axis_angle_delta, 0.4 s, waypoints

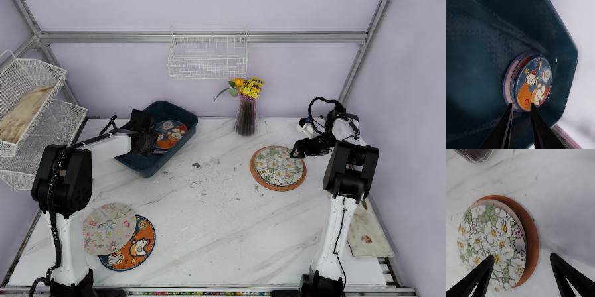R 500 -367 44, 22 44 -87, 40 -85 -33, 83. L 532 211 76, 63 5 -77, 75 -27 60, 25. Camera -129 -74 824, 64 1 -76, 0 -100 0

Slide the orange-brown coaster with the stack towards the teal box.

right position: 0.3 0.8 -1.8; rotation: 0.55 0.13 0.82 1.8; gripper: 8.4
left rotation: 0.80 0.03 0.59 0.1; gripper: 2.5
